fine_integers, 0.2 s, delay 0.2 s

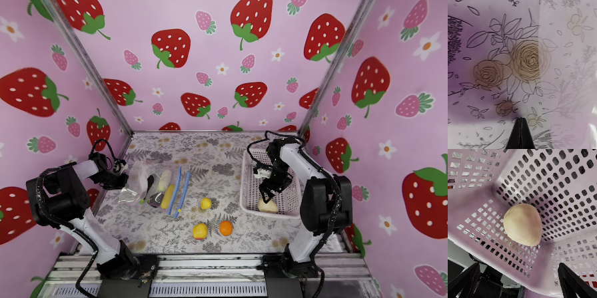R 240 -264 129, -35 5 -94, 58 -77 -26, 92. L 343 446 20, 18 -14 -97, 3 -99 14, 0. Camera -51 -55 796, 64 0 -77, -1 -100 0
24017,-26378,12872,-27686,-9734,4692,9205,34325,44633,1995,29880,657,2607,0

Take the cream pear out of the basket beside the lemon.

23612,-25822,7242,-26969,-11351,5853,9194,34885,43077,3173,29951,-218,2541,37
